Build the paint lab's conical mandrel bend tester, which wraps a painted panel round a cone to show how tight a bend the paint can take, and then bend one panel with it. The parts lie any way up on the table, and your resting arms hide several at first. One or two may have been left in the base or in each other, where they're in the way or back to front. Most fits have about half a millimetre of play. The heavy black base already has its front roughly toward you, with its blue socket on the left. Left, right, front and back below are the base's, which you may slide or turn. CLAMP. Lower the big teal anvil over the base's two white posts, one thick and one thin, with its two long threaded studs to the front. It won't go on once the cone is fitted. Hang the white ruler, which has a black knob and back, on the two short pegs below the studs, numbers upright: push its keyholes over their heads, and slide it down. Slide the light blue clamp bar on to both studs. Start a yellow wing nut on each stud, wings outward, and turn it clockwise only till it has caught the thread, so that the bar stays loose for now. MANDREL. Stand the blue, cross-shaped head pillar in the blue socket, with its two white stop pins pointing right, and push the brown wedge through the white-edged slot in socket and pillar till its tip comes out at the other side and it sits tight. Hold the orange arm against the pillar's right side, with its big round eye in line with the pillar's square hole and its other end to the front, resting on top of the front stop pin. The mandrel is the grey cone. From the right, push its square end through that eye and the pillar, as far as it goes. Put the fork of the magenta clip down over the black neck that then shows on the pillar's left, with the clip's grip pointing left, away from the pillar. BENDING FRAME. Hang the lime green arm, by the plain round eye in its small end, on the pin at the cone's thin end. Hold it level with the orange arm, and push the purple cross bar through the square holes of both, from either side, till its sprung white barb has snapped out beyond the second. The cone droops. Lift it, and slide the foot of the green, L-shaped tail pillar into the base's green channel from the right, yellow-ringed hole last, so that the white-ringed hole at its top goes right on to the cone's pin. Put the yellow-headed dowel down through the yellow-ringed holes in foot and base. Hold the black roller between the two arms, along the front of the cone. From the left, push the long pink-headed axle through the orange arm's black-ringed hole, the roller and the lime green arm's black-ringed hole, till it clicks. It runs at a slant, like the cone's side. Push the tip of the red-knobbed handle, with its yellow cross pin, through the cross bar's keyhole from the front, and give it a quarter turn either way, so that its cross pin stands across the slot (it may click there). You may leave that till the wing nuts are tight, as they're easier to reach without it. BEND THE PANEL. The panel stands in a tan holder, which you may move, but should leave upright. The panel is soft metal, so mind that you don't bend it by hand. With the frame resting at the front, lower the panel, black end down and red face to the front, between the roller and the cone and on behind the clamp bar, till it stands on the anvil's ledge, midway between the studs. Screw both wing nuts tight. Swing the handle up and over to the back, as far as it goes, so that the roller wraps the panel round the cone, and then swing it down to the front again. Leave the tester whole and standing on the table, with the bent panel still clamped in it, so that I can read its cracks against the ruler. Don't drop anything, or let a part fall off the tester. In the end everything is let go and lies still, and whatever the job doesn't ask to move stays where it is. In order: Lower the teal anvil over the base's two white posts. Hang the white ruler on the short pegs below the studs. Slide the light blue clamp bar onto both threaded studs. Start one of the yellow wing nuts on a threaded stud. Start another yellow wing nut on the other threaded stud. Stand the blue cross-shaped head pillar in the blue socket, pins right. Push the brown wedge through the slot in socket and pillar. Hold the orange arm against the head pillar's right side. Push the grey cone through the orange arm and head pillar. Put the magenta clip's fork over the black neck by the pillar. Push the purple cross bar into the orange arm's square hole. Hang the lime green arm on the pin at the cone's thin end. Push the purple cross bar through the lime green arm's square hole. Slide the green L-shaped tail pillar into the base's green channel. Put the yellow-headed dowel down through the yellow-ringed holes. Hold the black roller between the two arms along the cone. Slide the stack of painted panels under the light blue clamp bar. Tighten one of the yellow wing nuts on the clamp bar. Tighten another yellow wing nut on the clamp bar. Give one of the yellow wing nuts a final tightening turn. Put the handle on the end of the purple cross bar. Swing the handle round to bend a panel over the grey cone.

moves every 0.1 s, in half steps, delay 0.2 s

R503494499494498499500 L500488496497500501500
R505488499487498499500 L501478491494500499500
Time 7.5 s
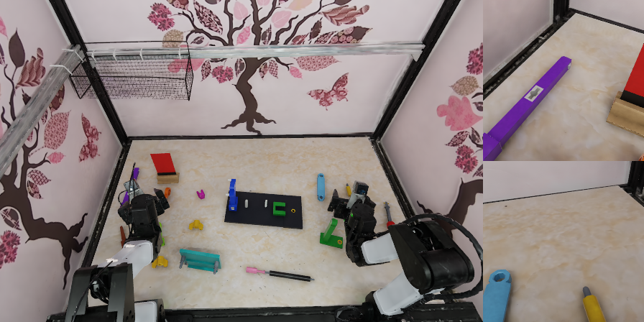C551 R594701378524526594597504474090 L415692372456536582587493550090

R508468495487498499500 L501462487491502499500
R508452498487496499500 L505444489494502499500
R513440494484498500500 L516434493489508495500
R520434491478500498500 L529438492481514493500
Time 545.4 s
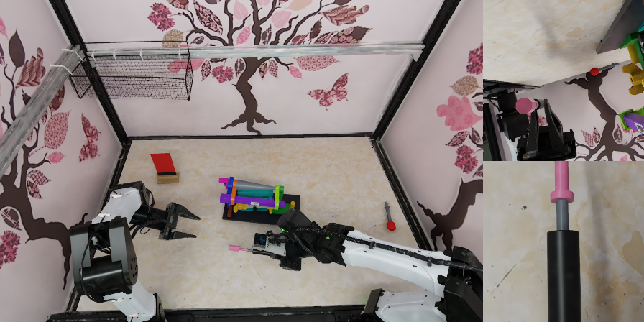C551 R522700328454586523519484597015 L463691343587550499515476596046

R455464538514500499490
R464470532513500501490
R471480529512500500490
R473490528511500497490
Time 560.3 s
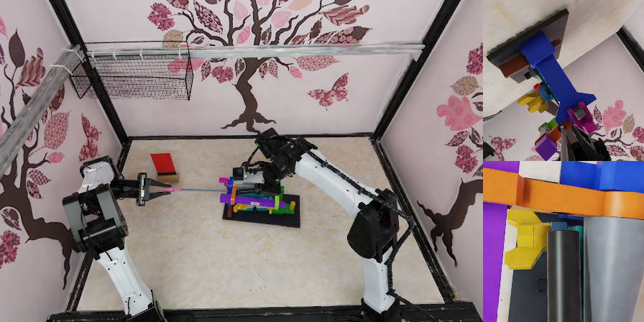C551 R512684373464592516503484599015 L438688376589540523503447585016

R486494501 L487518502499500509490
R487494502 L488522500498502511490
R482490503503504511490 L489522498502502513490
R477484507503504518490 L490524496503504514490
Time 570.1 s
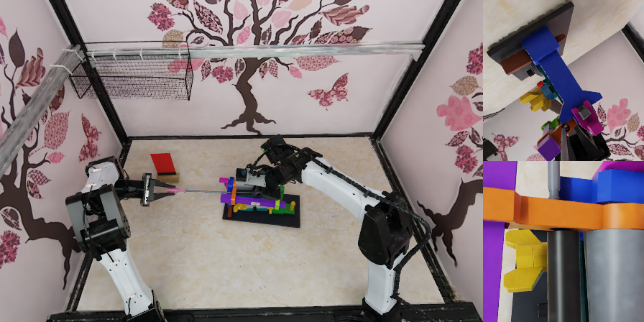C551 R511686373452586519509484598015 L441689375589542521505447585016

L502500504
L504498500
L504498500
L505498499
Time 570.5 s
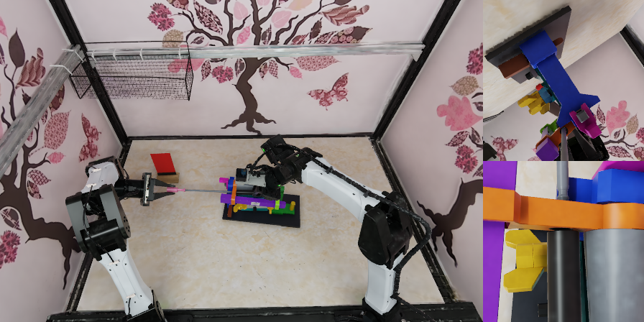C551 R511686373452586519509484598015 L440689376588542522505447584016

L505498499
L503498499
hold
hold
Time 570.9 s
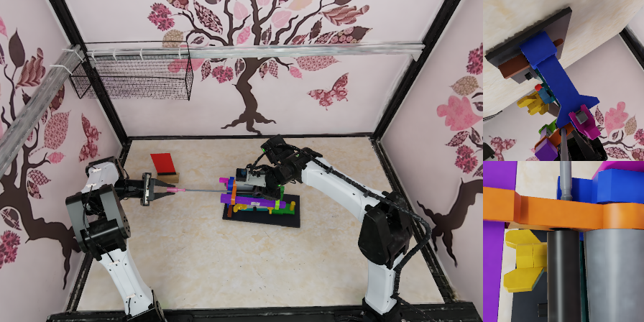C551 R511686373452586519509484598015 L440689376588542522504448585016

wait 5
L503496499
L503494499503502499490
L503494499
L503494499
L503494499
L503494499
L503494499
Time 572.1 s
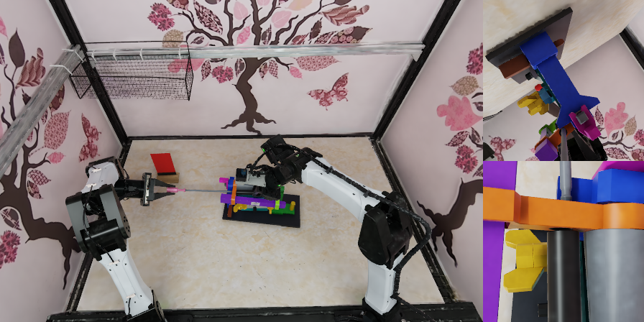C551 R511686373452586519509484598015 L440689376588542522504448585016

L502494501
L502496501
L501496503
L501496503
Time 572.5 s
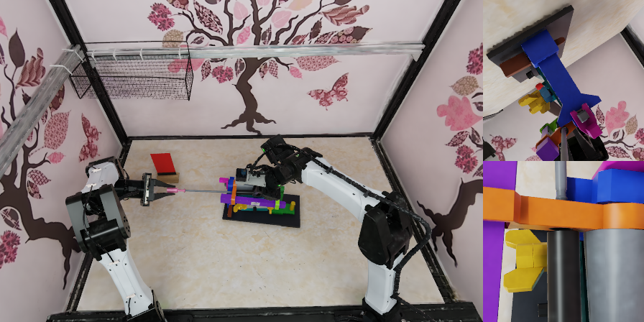C551 R511686373452586519509484598015 L441689375588542521504448585016

L501496503
hold
hold
hold
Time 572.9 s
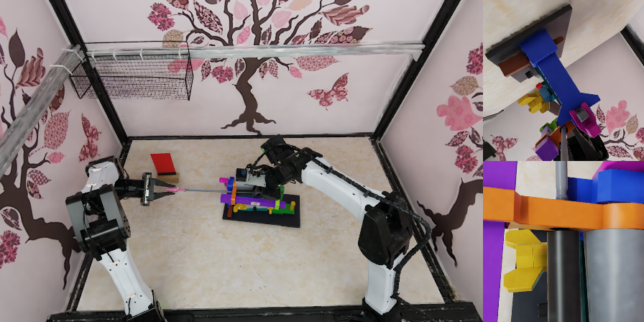C551 R511686373452586519509484598015 L441689376588542521505447585016

L504500500
R500498500 L506500501
L509500501
L509500501
L509500501
L510500499
R499496502 L508500498
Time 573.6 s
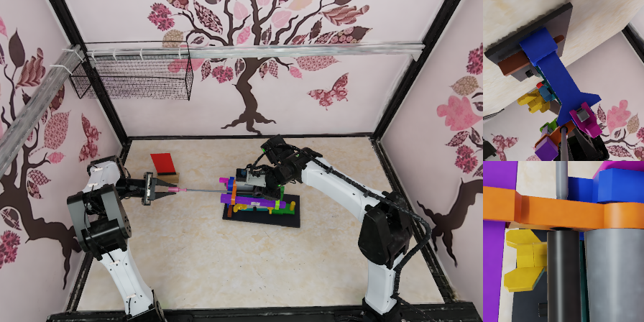C551 R511686373453586518509484598015 L442689376588542520505447585016

R499496502 L505502499
R499496502 L504504498
R499496502 L502504497
R499496502 L502504497
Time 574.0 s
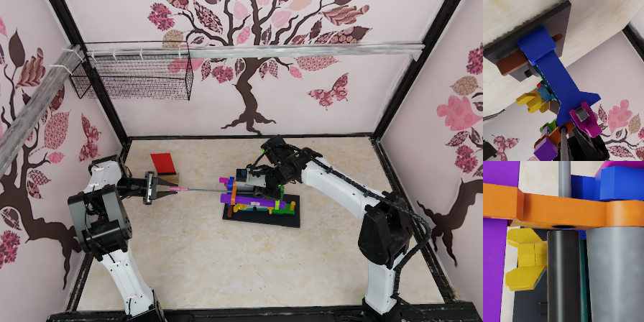C551 R511687372453586518509484598015 L443688376588542520506447585016

R499496502
R499496502
hold
hold
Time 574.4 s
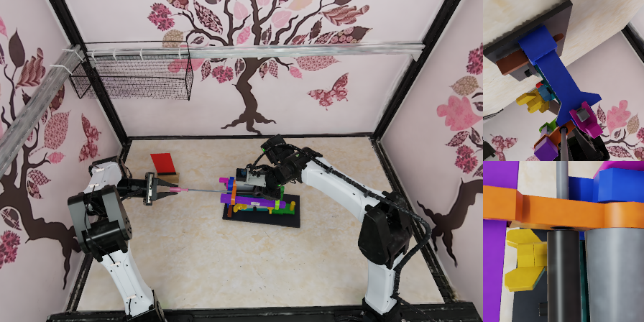C551 R511686373453586518509484598015 L443688376588542521505447585016

hold
hold
L503500502497498501490
L506500501
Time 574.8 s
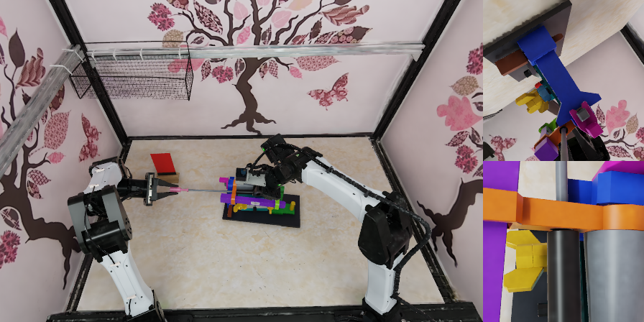C551 R511686373452586519509483598015 L443689376588542521505447585016

L511498502
L512498500498498503490
L512498500
L512498500
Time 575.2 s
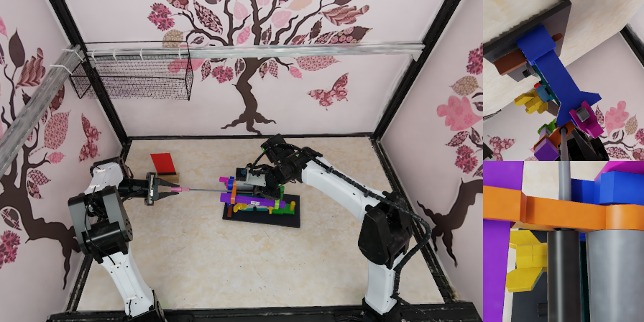C551 R511686373452586519509483598015 L444688376588542522504448585016

L512498500
L515498498499500502490
L514498499
L513500501
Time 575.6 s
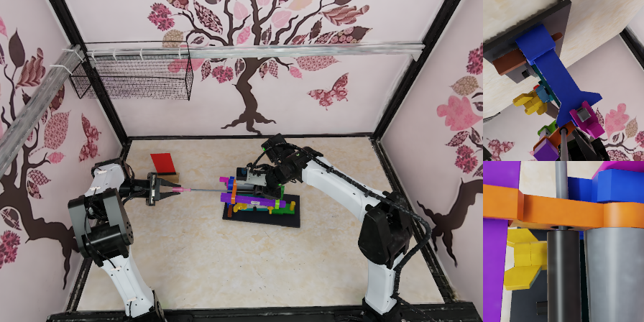C551 R511686373453586519509483598015 L445688375587543523504448585016

L506500501
hold
hold
hold
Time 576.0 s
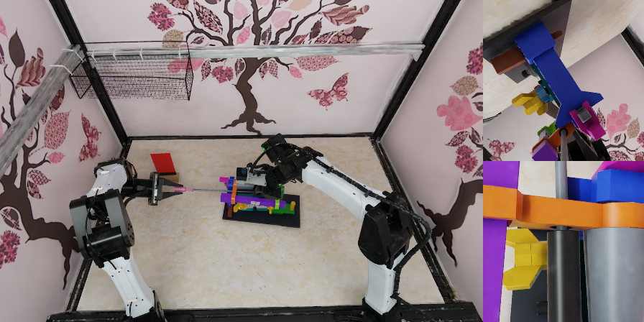C551 R511686373453586519509484598015 L447688375587544522505448585016

L510500506496496500490
L520500512494492499490
L530498512496494500490
L532498513
L537496513
L548496510
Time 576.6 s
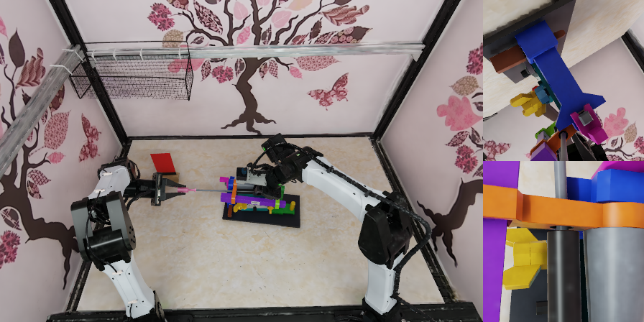C551 R511686373453586519509483598015 L449688375586545523503450587016

L558496509
L565494509500502493490
L567492506500504493490
L552488506501502494490
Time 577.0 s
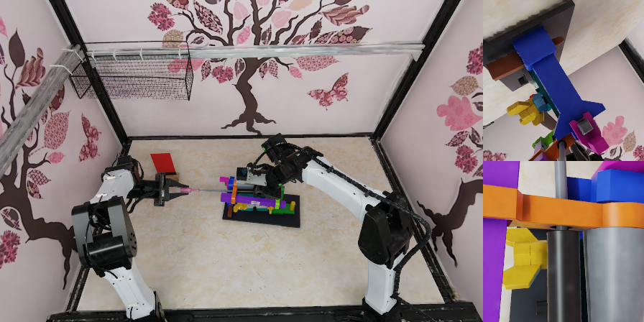C551 R511686373453586519509483598015 L453689375585547525502450587015

L536488506503502495490
R502502504 L530488504505500496490
L527488502507502497490
R502502504 L518488504507502497490
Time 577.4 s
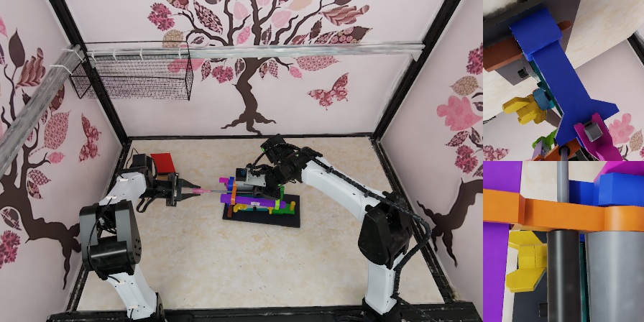C551 R511686373452586518508484598015 L462689374586546522504452588016

R502502504 L517488503507502497490
L521490501505504496490
L522490499508504495490
L524490498507504497490
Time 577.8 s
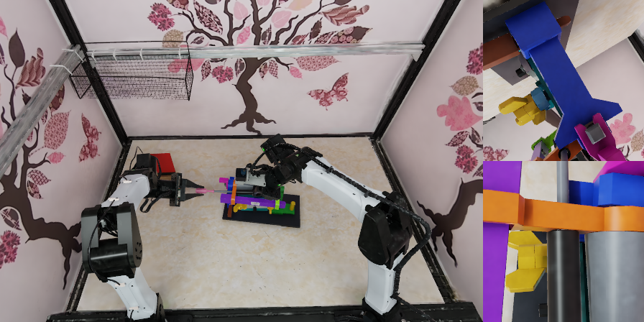C551 R511686373452586518508484598015 L465689374586546522504452587016

L520490498507504497490
L517488499505504496490
L513490498505504496490
L510490499505504496490
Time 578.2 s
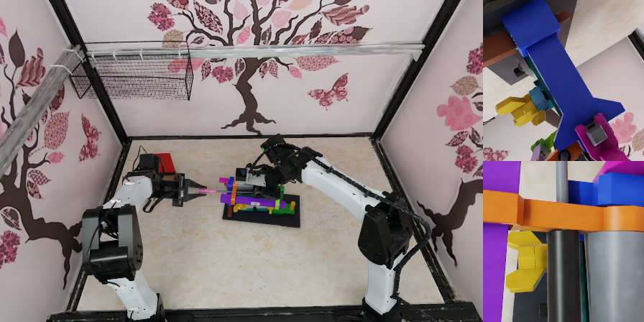C551 R511686373452586518508484598015 L467689374586546522504451587016

L508490498505504496490
L508490498505504496490
L508490498505504496490
L505490499505504496490
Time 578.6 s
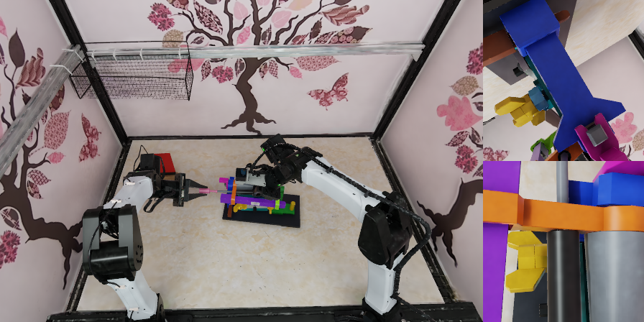C551 R511686373452586518508484598015 L467689374586546522504451587016

L505490499
L505490499
L504492498
L504492498
L504492498
L504492498
L504492498
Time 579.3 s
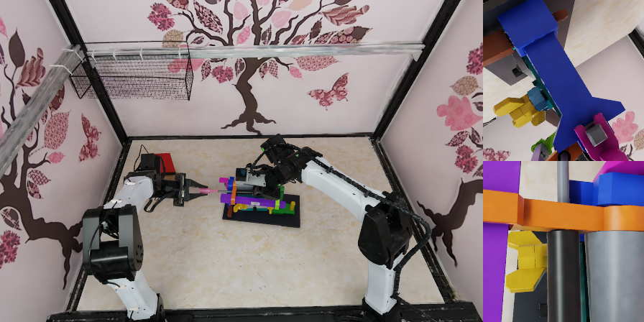C551 R511686373452586518509484598015 L467689375586546522505450586016

L504492498
L504494498
L504494498
L504494498
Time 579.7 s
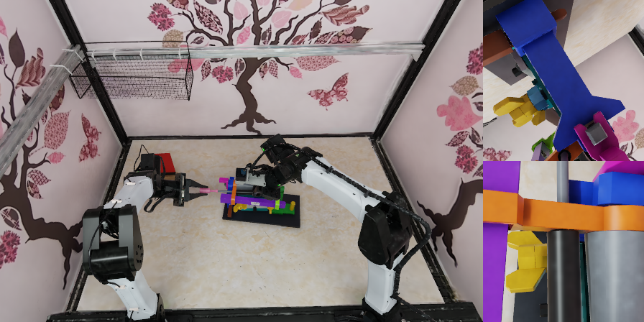C551 R511686373452586518509484598015 L468689375586546522505449586015

L504494498
L504494498
L504494498
L503494499
L503494499
L503494499
L503496499
L503496499
L503496499
R500500500500500500514 L503496499
R500500500500500500505 L501496498
L501496498
hold
R502496497
R502494497
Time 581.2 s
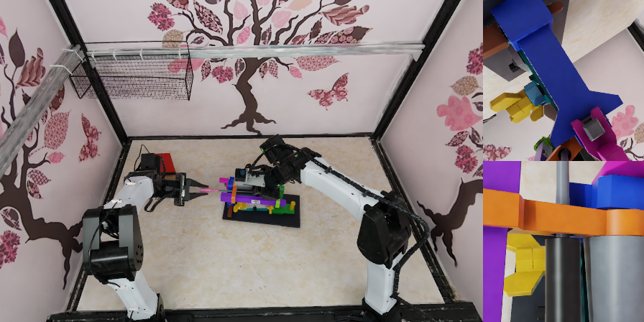C551 R510687373452586518508483598020 L468688375587544522505448585016

R502494497
R502496497
R502496497
R502496497
R502496497
R502496497
R502496497
R502496497
R502496497
R502496497
R501496498
R501496498
R501496498
R501496498
R512472496
R520448494502500504500
R526438488501500503500
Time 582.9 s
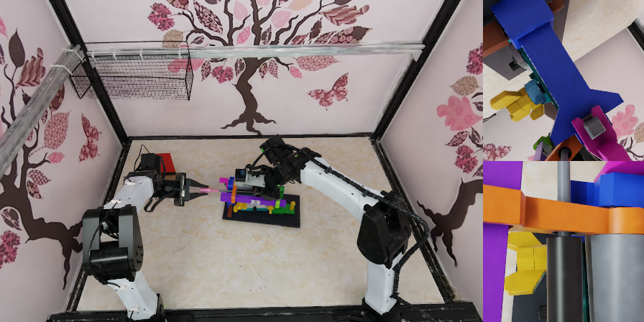C551 R510687373453586518508484598020 L468688374587544522505448585016

R525432485501498505500
R520432486493510512500
R519436488484520518500
R514448492477530523500
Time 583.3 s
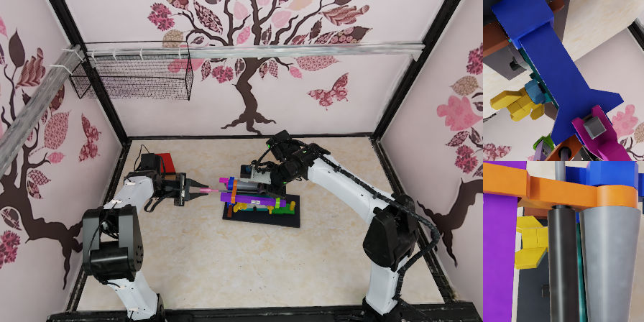C551 R515681371453586519511485598020 L468688374587544522505448585016

R510456495472536527500
R507462493469538528500
R508470491466538529500
R509478489464538528500
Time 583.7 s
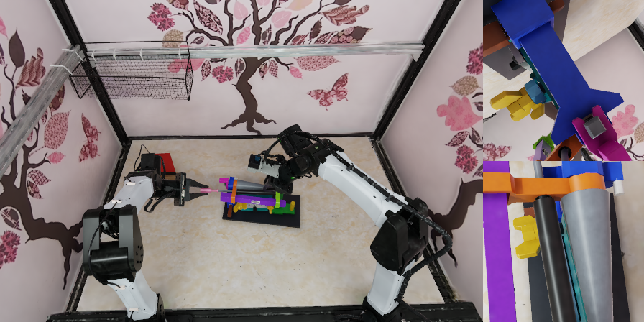C551 R519675371449584519527495596020 L468688374587544522505448585016

R508480491464538528500
R506476494466538529500
R505472496467538531500
R505472496467538531500
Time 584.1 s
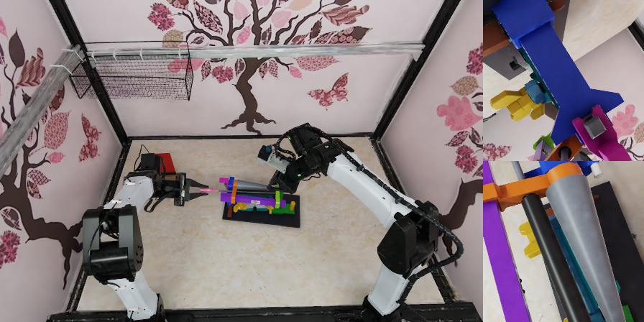C551 R523673370445582516547514587020 L468688374587544522505448585016

R505472496467538531500
R502470497465536530500
R502470497464536532500
R504474498466534533500
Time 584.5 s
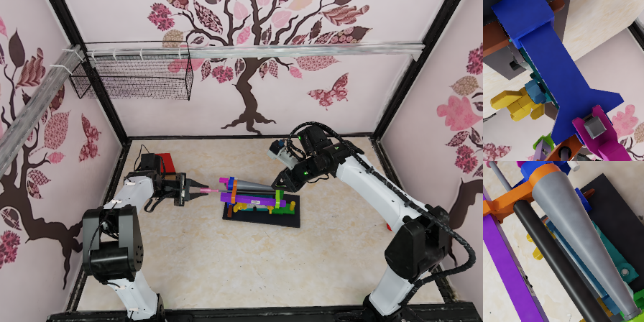C551 R527671369440578515562533571020 L468688374587544522505448585016

R505478496467532531500
R505482499467532531500
R503484499469530532500
R505490499469530532500
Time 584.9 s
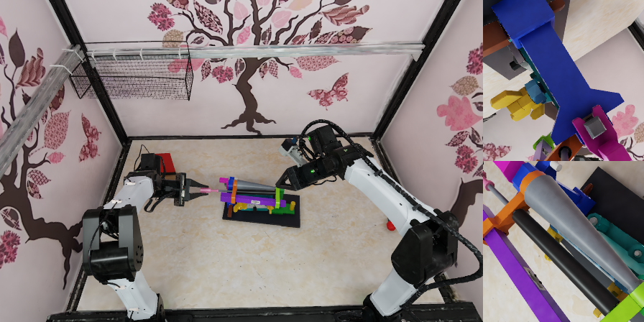C551 R530670368434574515569552550020 L468688374587544522505448585016

R505492499469528532500
R505490499469528532500
R505490499469528532500
R505492496467526531500
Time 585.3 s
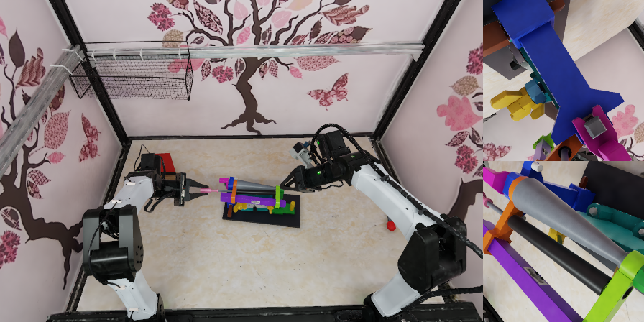C551 R534672367429569514570567526020 L468688374587544522505448585016

R506492494467526531500
R509494494471522529500
R511498493476520528500
R504492498486512522500
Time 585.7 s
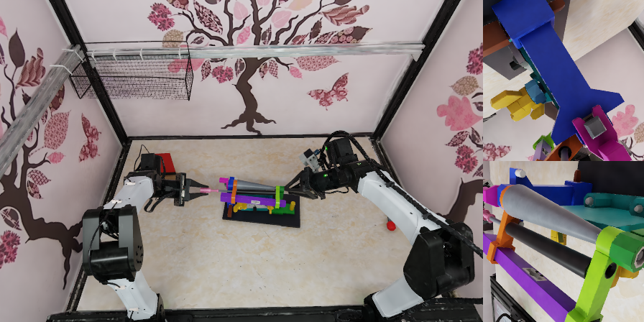C551 R536674366425564514565576503020 L468688374587544522505448585016

R501492498489508519500
R500490500492506516500
R504496498492506516500
R502494497494504513500
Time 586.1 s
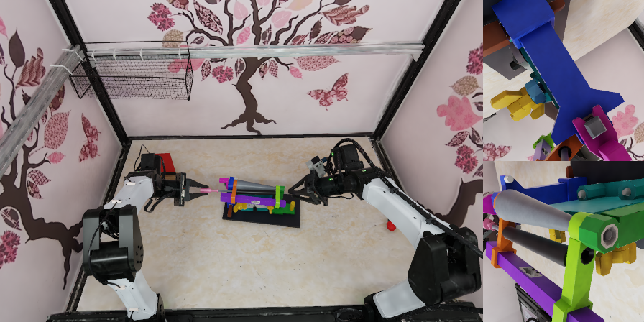C551 R539677364421559515558580485020 L468688374587544521505448586016

R498494499497502512500
R496496500497500512500
R498502499495500511500
R497500501496500510500
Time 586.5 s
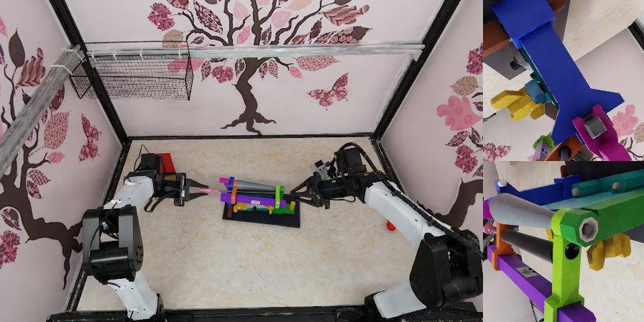C551 R541678363420558516554581477020 L468688374587544521505448586016

R495496501499498509500
R492492502502496508500
R492490502505496508500
R493490503505496508500
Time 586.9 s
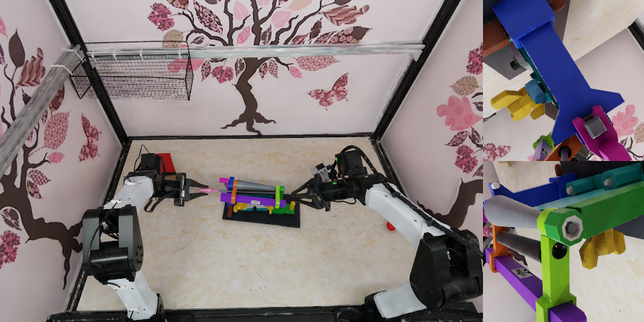C551 R542680362419557515552581473020 L468688374587544521505448586016

R493490503506496506500
R495492501504496505500
R496494502504496505500
R497496501
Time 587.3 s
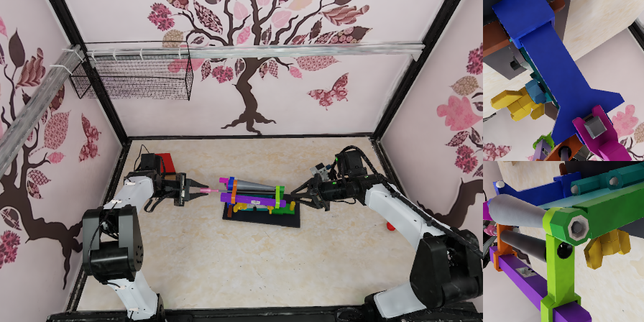C551 R541679362418555515551582474020 L468688374587544521505448586016

hold
hold
hold
R500504500
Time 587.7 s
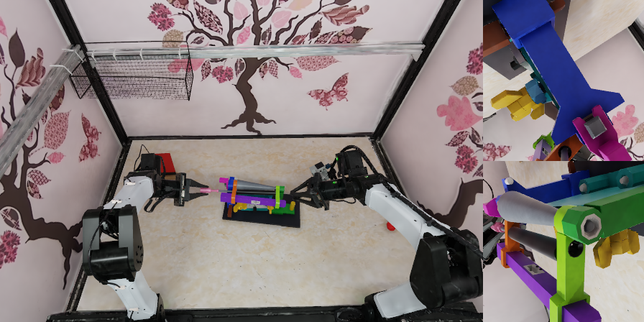C551 R541678363417553515549583475020 L468688374587544521505448586016

R500504500
R500504500
R502504501
R500504500
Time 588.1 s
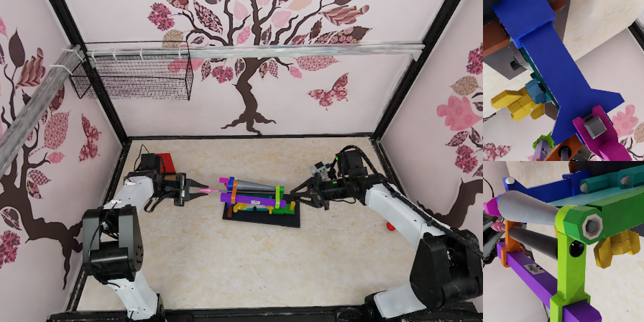C551 R541678363417553515549584476020 L468688374587544521505449586016

R500504500
R500504500 L503502502496496502490
L507502504495494504490
L511502505495492504490
L516502505497494505490
L518504502500496504490
L519506500500496504490
L517508499501496505490
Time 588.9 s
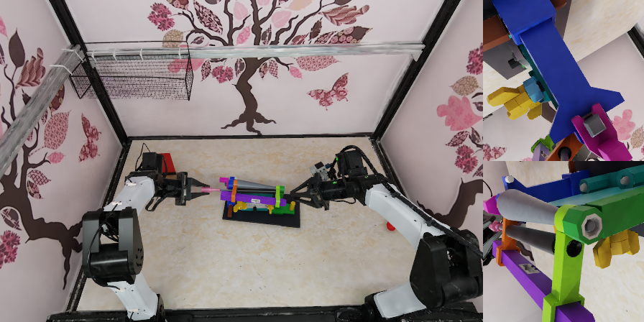C551 R541678362417553515549584476020 L470687374586546522504451587016

L519508500501496505490
L519506500
L520506498503500502490
L515506498
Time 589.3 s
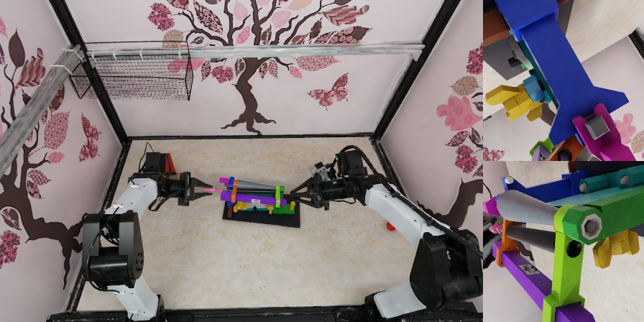C551 R541678363417554515549584476020 L472687373585547522503452588016

L511506497
L508506498
L508506498
L508506498
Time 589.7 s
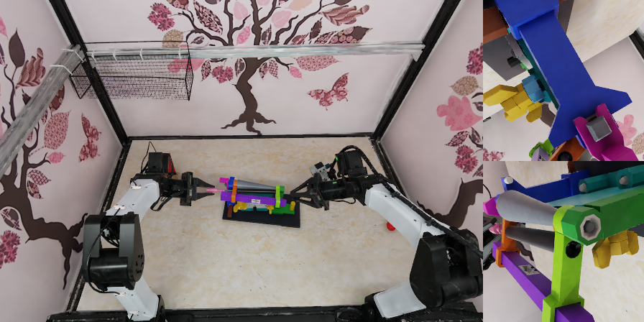C551 R541678363417554515549583476020 L473687373585548523503452588016

L508506498
L505504499
L503504499
hold
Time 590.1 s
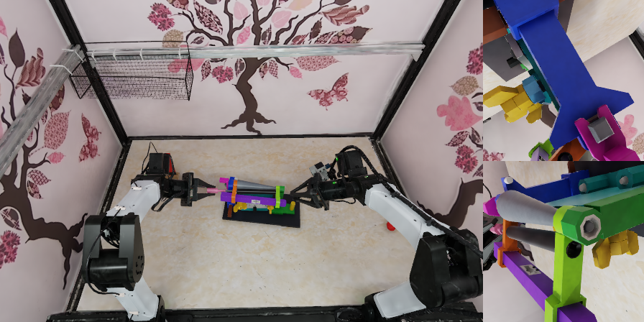C551 R541678363417554515549583476020 L474687373585547523503452587016

hold
hold
hold
hold
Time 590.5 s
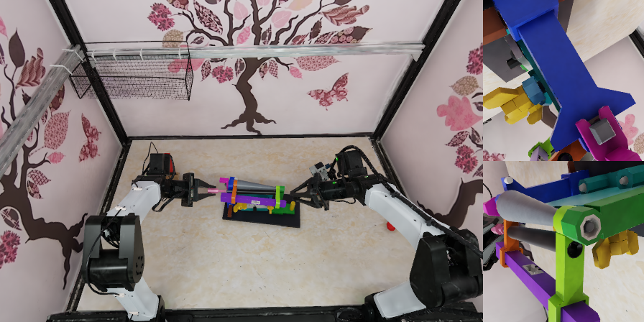C551 R541678363417554515549583476020 L474687373585547523504451587016

L503500502
L508498502
L510500504
L511500502
L511500502
L511500502
L512500503
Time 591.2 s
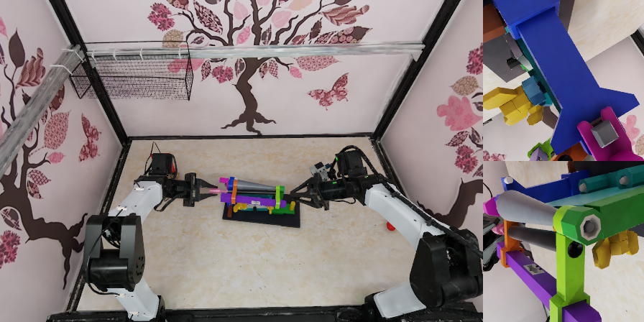C551 R541678363417554515549583476020 L476688373585548523504451587016

L512500500
L509500501
L509500501
L506500501
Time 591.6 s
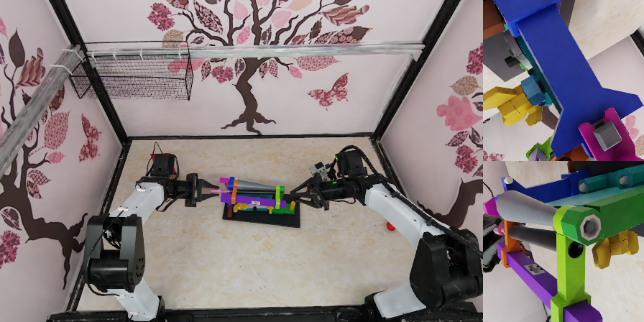C551 R541678363417554515549583476020 L477688373585547523503452588016

L506500501
L506500501
L506500501
L506500501
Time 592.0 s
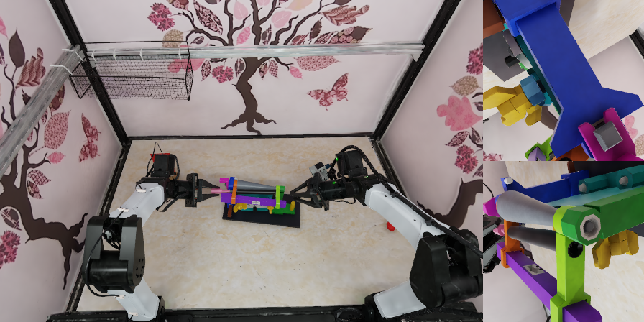C551 R541678363417554515549583476020 L477688373585547523503452588016

L504500500
L504500500
hold
hold
